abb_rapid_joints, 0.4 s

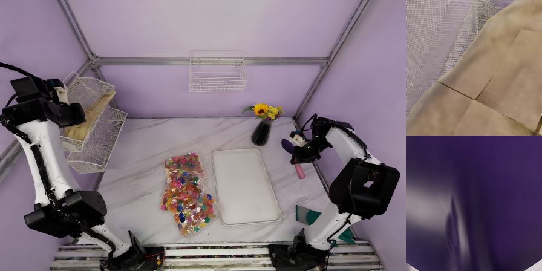R joints -18 107 90 -74 -10 -26, 343 -375 118, 5 18 -98, 15 -97 -17, 21. L joints 31 102 125 -67 9 8, 399 507 361, 70 22 -68, 30 -95 0, 9. Camera -54 58 795, 64 -1 -77, -1 -100 1
T_ROB_R: MoveAbsJ [-18.2,106.7,90.4,-73.5,-10.1,-25.8], vmax, fine, tool0;
T_ROB_R: g_MoveTo 20.5;
T_ROB_L: MoveAbsJ [30.5,101.8,125.0,-67.2,9.3,8.4], vmax, fine, tool0;
T_ROB_L: g_MoveTo 9.2;

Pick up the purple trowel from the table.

T_ROB_R: MoveAbsJ [-16.9,99.8,88.5,-72.5,-16.6,-22.9], vmax, fine, tool0;
T_ROB_R: g_MoveTo 0.0;
T_ROB_L: MoveAbsJ [28.8,96.9,123.0,-58.2,11.3,7.6], vmax, fine, tool0;
T_ROB_L: g_MoveTo 0.0;
